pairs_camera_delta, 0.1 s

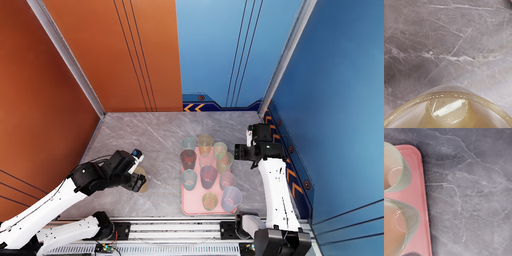R 251 117 759, 5 18 98, 100 6 -6, 93. L -242 213 723, 22 25 94, 90 32 -30, 83. Camera 880, -1 -64 -77

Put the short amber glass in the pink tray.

R: position x=+1 y=+0 z=+2 rotation rx=-0.4 ry=-0.1 rz=-0.1 grip=+1 | L: position x=+73 y=+21 z=-18 rotation rx=+0.9 ry=+5.2 rz=+6.3 grip=-16
